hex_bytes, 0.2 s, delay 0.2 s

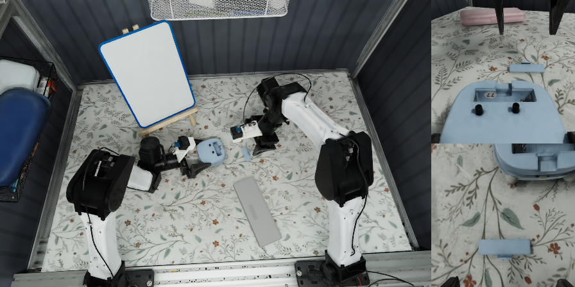R 107 767 386, -37 92 -13, -29 2 96, 69. L -60 799 366, 93 18 32, 33 -1 -94, 87. Camera 836, -2 89 45, 100 2 0

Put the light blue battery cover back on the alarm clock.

7E28018437FE7F57FD37480080080080080080020C
